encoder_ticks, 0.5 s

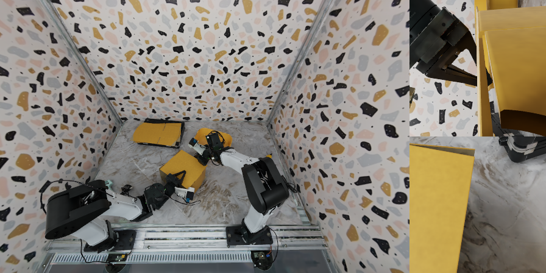R joints 23 100 59 -9 -27 -27, 371 -67 99, 35 64 -69, 87 -49 -1, 0. L joints -60 98 22 66 -23 85, 258 -7 121, 80 -58 -16, -13 9 -99, 2. Camera -62 -91 791, 64 -3 -77, -3 -100 2
2307,3189,2722,1942,1740,1739,0,1370,3169,2294,2803,1790,3020,2

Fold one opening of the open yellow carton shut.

2298,3195,2733,1934,1729,1728,0,1371,3163,2283,2811,1793,3032,0
